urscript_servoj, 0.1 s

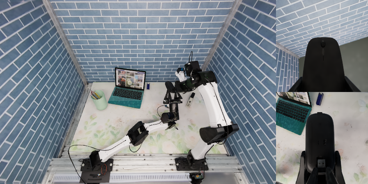R joints 10 98 122 -83 -9 4, 367 -209 324, 46 26 -85, 20 -96 -18, 13. L joints -64 168 146 82 -50 -111, 385 -196 291, 83 4 56, -20 96 22, 57. Camera -146 39 892, 66 0 -75, -1 -100 0
servoj([0.1781, 1.7080, 2.1357, -1.4530, -0.1637, 0.0657]) # right
rq_move(218) # right
servoj([-1.1208, 2.9324, 2.5458, 1.4342, -0.8771, -1.9459]) # left
rq_move(98) # left

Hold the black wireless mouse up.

servoj([0.1779, 1.7082, 2.1343, -1.4532, -0.1695, 0.0659]) # right
rq_move(231) # right
rq_move(145) # left
